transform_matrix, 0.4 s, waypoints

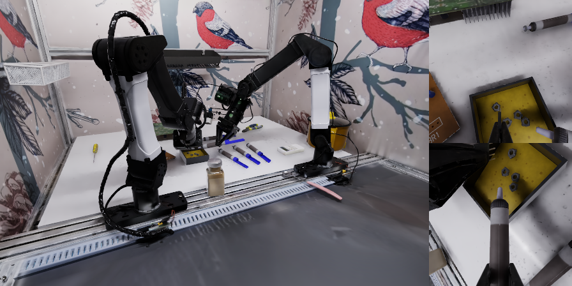R 223 -2 74, -7 56 -83, 59 -64 -48, 18. L 277 105 59, 73 -24 -64, -31 -95 0, 3. Camera -511 336 390, 85 -37 -37, -40 -92 0
right matrix: 0.802 0.593 -0.073 0.223 0.526 -0.643 0.556 -0.002 0.282 -0.484 -0.828 0.074; gripper: 0.018
left matrix: 0.612 -0.313 0.726 0.277 -0.200 -0.950 -0.240 0.105 0.765 0.001 -0.644 0.059; gripper: 0.003

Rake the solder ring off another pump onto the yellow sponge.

right matrix: 0.796 0.601 -0.070 0.220 0.531 -0.638 0.558 -0.010 0.291 -0.481 -0.827 0.079; gripper: 0.000
left matrix: 0.616 -0.345 0.709 0.273 -0.199 -0.938 -0.283 0.108 0.762 0.033 -0.646 0.061; gripper: 0.000
